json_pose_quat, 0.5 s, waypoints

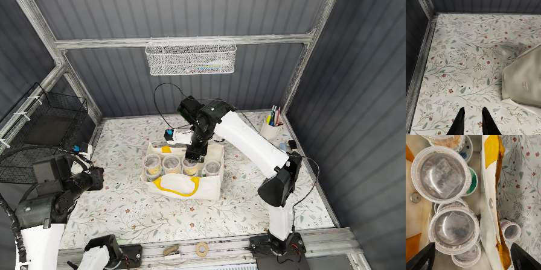R 291 -8 254, 17 27 -95, 98 -18 12, 81. L 225 322 261, 75 0 -66, 0 -100 0, 21. Camera -115 -22 825, 64 -4 -76, -7 -100 -1
{"right": {"position": [0.291, -0.008, 0.254], "rotation": [0.051, -0.751, -0.640, -0.154], "gripper": 0.081}, "left": {"position": [0.225, 0.322, 0.261], "rotation": [0.000, 0.911, 0.001, 0.413], "gripper": 0.021}}

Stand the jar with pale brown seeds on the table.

{"right": {"position": [0.274, -0.006, 0.256], "rotation": [0.042, -0.751, -0.641, -0.151], "gripper": 0.080}, "left": {"rotation": [0.000, 0.911, 0.002, 0.412]}}
